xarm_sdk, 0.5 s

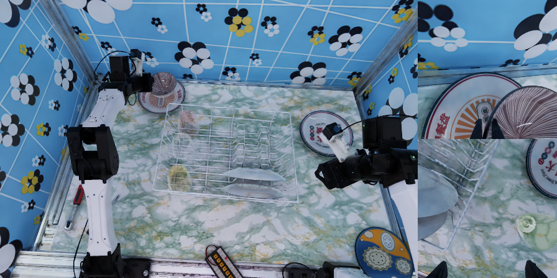R 272 -283 229, 32 14 -94, 42 -91 1, 70. L 664 291 103, 73 -32 -61, -18 -94 28, 9. Camera 10 39 865, 47 1 -88, 5 -100 1
right.set_servo_cartesian([272.0, -283.0, 229.0, 179.3, -20.2, 25.3])
right.set_gripper_position(643)
left.set_servo_cartesian([664.4, 290.7, 103.0, 155.1, -48.1, 8.3])
left.set_gripper_position(87)

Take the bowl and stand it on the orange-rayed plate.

right.set_servo_cartesian([252.1, -292.1, 216.8, 180.4, -14.1, 24.9])
right.set_gripper_position(644)
left.set_servo_cartesian([671.1, 308.3, 105.0, 157.6, -49.8, 8.1])
left.set_gripper_position(0)
